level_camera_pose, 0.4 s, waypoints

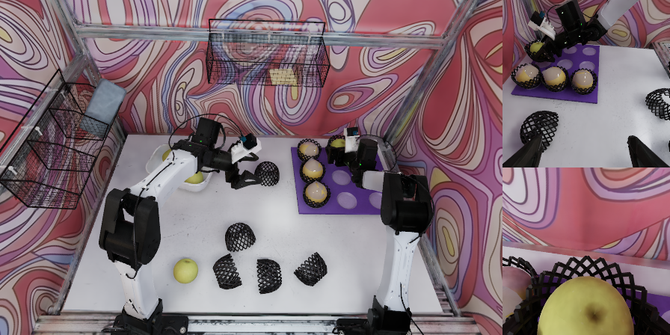R 368 809 744, -18 39 90, 98 2 19, 89. L 32 663 518, 89 45 9, 11 -2 -99, 81. Camera 886, 2 78 62, 100 -3 0
R592702436482539590598502519089 L508666379589545509511498401081

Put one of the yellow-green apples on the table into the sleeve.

R593706438489538592599500512078
